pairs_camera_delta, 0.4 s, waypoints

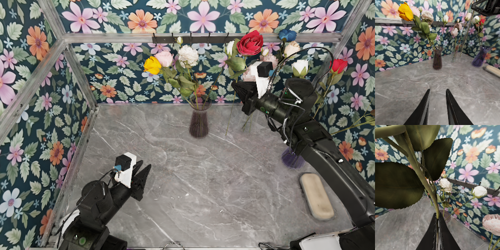R 147 -120 670, -71 -54 45, 71 -56 42, 4. L -135 128 685, 49 -57 66, 87 37 -33, 29. Camera 886, 0 -63 -77

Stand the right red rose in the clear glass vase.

R: position x=+50 y=-54 z=-30 rotation rx=+6.3 ry=+13.2 rz=+18.8 grip=-4 | L: position x=-20 y=+24 z=+2 rotation rx=-5.2 ry=-3.0 rz=+1.9 grip=+1
